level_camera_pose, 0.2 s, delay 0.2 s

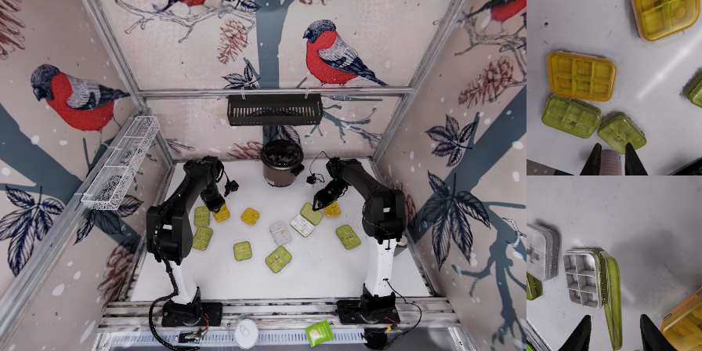R 230 810 504, -41 90 -15, 69 41 60, 42. L -206 764 470, 0 100 -2, 59 -1 -80, 19. Camera 887, -1 76 65, 100 1 0
R557703376459590485569541560042 L449691367500600498559499420019

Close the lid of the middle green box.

R553704373460590482567542561042 L449691367500600499560499420019
